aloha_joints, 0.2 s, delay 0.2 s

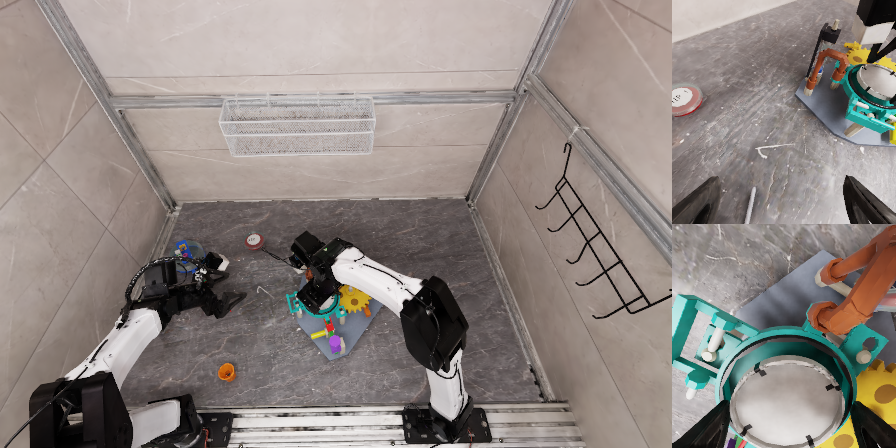R joints 44 113 92 -58 2 -3, 299 -11 103, 15 13 -98, 73 -68 2, 87. L joints 9 72 38 -18 46 37, 311 227 139, 53 -66 -53, -74 -67 10, 84. Camera -104 -50 896, 64 0 -77, -2 -100 -1
[0.161, 1.259, 0.659, -0.316, 0.810, 0.644, 0.91, 0.777, 1.965, 1.612, -1.018, 0.027, -0.053, 0.94]

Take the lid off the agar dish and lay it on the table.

[-0.010, 1.764, 1.327, -0.712, 0.297, 0.291, 0.99, 0.584, 1.717, 1.426, -0.829, -0.317, -0.291, 0.94]
